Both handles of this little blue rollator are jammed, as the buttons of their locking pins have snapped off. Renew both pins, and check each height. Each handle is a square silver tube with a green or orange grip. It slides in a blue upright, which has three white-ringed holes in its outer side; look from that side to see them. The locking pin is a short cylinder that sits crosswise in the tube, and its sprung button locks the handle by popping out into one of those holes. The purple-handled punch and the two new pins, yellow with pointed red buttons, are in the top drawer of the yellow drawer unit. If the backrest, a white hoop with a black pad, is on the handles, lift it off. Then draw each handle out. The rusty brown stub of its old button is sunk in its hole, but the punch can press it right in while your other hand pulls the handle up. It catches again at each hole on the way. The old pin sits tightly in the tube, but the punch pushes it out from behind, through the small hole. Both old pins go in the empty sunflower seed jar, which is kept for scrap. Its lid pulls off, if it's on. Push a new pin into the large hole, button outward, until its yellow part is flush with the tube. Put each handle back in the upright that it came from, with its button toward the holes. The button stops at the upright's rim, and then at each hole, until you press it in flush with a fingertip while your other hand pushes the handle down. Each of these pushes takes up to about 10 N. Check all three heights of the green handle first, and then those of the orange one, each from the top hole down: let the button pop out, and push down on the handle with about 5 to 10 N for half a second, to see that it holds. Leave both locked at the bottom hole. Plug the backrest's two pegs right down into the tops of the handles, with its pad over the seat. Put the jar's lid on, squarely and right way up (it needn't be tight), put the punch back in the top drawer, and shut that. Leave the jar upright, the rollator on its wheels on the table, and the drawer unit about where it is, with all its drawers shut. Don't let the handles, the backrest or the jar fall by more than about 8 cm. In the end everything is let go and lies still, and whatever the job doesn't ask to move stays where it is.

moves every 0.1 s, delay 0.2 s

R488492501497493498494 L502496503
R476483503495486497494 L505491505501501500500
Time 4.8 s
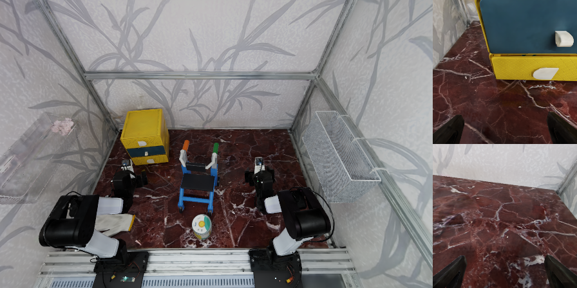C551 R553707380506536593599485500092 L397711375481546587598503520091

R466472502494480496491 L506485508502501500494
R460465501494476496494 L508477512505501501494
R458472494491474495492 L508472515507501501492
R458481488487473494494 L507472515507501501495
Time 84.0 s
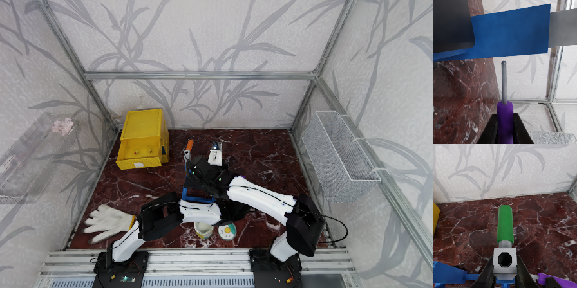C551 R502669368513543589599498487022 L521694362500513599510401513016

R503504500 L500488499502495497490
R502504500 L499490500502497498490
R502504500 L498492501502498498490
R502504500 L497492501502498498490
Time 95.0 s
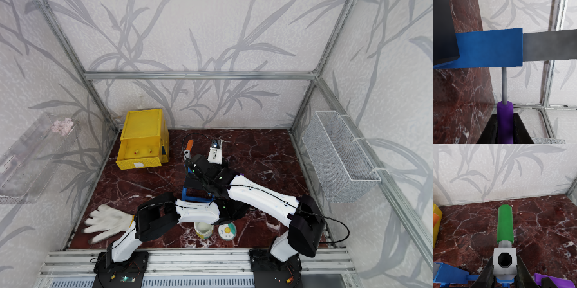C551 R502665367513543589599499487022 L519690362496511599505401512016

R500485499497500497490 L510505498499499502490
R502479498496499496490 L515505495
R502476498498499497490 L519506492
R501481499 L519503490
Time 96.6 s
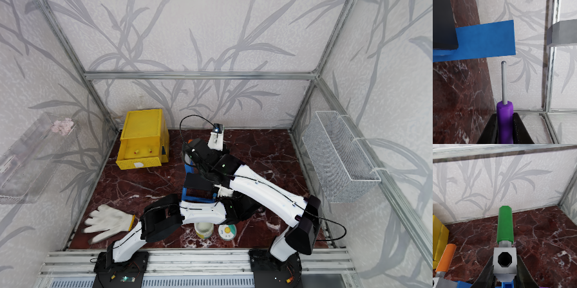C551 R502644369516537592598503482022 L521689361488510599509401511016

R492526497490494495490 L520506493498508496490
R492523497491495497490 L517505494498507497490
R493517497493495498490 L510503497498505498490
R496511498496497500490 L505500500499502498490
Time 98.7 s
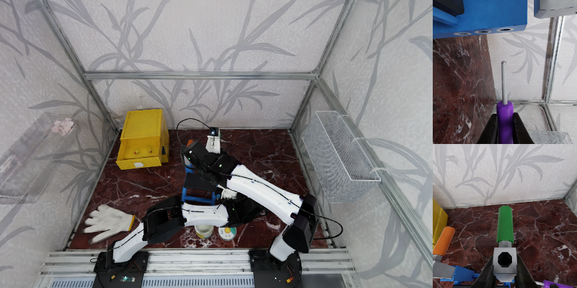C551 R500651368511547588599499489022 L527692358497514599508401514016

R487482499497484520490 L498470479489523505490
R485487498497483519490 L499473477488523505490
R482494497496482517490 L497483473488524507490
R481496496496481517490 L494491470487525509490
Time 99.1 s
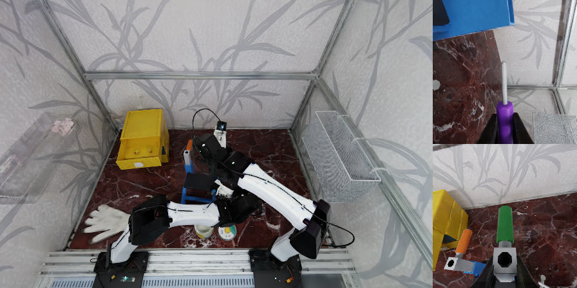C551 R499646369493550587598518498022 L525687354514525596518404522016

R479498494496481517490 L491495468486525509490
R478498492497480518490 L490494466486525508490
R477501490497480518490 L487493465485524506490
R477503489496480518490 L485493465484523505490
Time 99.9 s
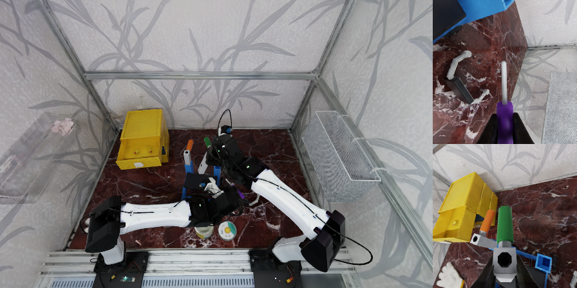C551 R495654365457553573587545519022 L519682337546553572541416536016

R480506483495482520490 L474488468481520495490
R481504481496482521490 L475486467481520493490
R482502480497482521490 L475485465482520492490
R484500479498482521490 L476484465482520490490
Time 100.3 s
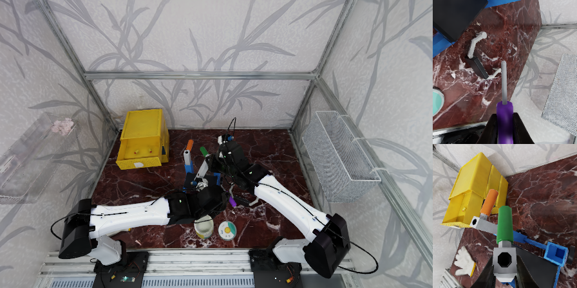C551 R493663361441553561578557525022 L511679329559562552545422543016

R485497478499482521490 L476485465483521489490
R486495477499482521490 L476485464483521488490
R487494476500481521490 L477487464483521488490
R488494475500480521490 L478487463482521488490
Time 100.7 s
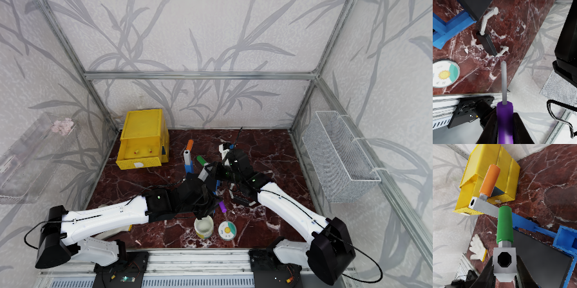C551 R492671356428548550566570528022 L503675321571564531545426550016

R490495473500480521490 L479490464481521489490
R491496470501479520490 L479493464481521489490
R493497468501479519490 L480497465480520491490
R495497467501479518490 L480500465479519492490
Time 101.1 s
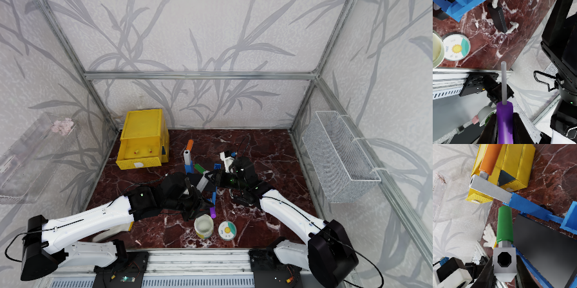C551 R491677349416538538551580531022 L496672314579560509546431556016

R497498467500479517490 L482501469478517493490
R499499466500479516490 L482502471477515494490
R500500467500480514490 L484502475477513494490
R500500469500482512490 L487502478478511495490
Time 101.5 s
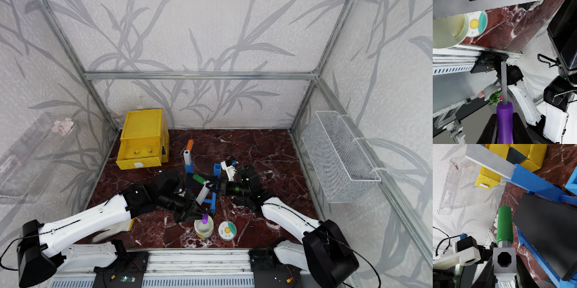C551 R492683341407528525536588533022 L490674308582556486551442564016

R500500473500484510490 L490502481481510496490
R500500478499487508490 L492501484484508496490
R501501482498489506490 L492500486487506496490
R501502485498491505490 L493499489489505496490
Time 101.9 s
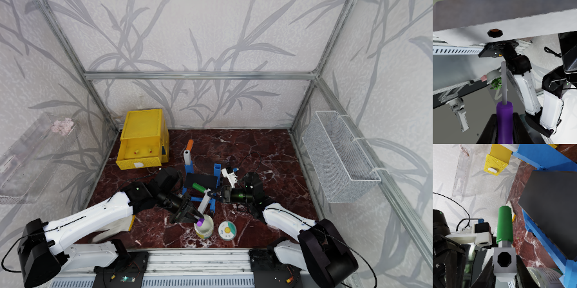C551 R493686334403520513524591534022 L487676304581550471554454570016

R501503487498492504490 L494499490491504497490
R501504487498492503490 L494499492491504497490
R501503488498493503490 L494499492492503497490
R501503488498493503490 L494500493492503498490
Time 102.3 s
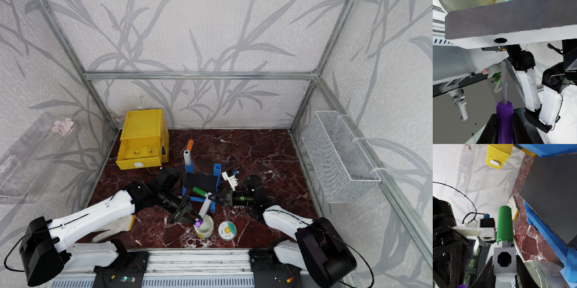C551 R494688331402518509520592533022 L486676303581547465555459573016

R501503489498493502490 L495500492493503498490
R500502491498494502490 L495499492494503498490
R500499492499494502490 L496498493495503497490
R499500493499494502490 L496497493496502497490
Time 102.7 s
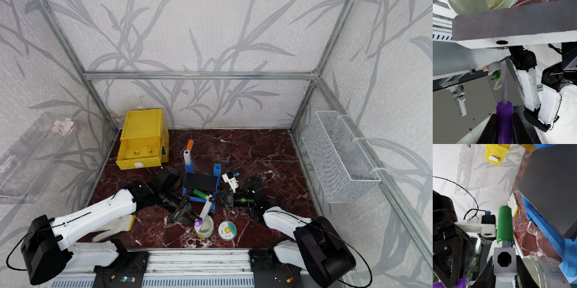C551 R495689330402517508519593532022 L486677303580546462556463574016

R499499493499494502490 L496497494497502497490
R499499493499495502490 L496497494497502497490
R500498494499495502490 L497497495498502497490
R500498496500497501490 L498496496499502497490
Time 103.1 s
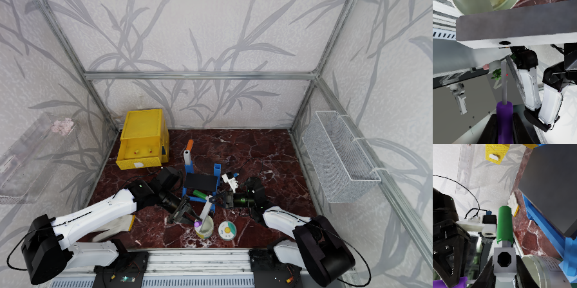C551 R495689329402517506518593531022 L485677302580545460556465575016

R500500497 L499496497
L499497499
hold
hold
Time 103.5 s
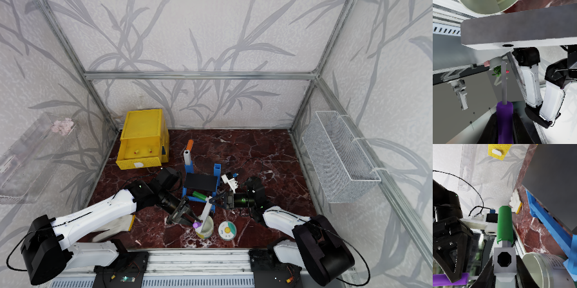C551 R495689328401516503516594532022 L485677301580542458557465574016

hold
hold
L500502503
L500504505
L500506507
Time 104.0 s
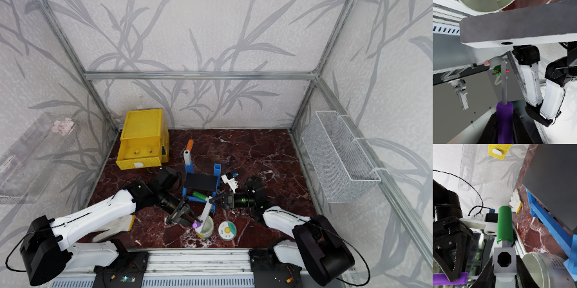C551 R495689328401516503516594532022 L484676301581542458557464574016

L500507507500501500490
L501509505
L502508504499500501490
L502505502
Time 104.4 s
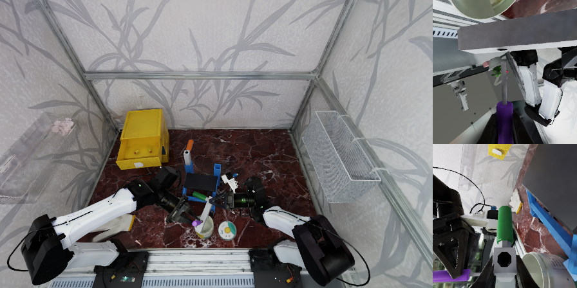C551 R495689328401516503516594532022 L484677303581542459556463574016

L502504501
L502504501
L501504501
L501504501
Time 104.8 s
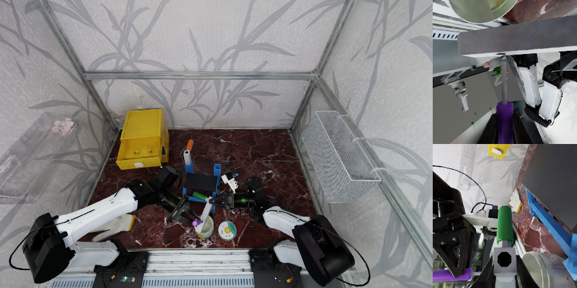C551 R495689328401516503516594531022 L484678303581541459556462574016

L501504501
L501503501
L501502501
hold
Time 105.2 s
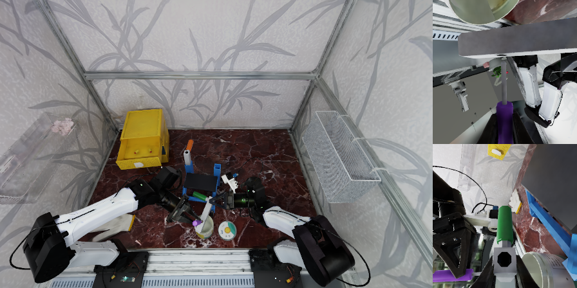C551 R495689328401516503516594532022 L484679304581542459556463574016

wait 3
L501502501
L502504502
L502506503
L501507502
